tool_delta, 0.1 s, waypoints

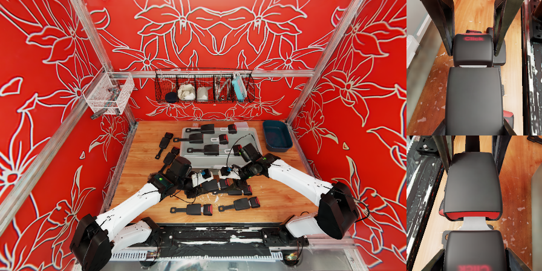R 105 736 325, -70 70 -14, -18 2 98, 54. L 7 728 306, 76 64 13, 18 -1 -98, 48. Camera 887, 0 76 65, 100 0 0

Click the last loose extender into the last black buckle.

R498501500500498499520 L497498500500498499456
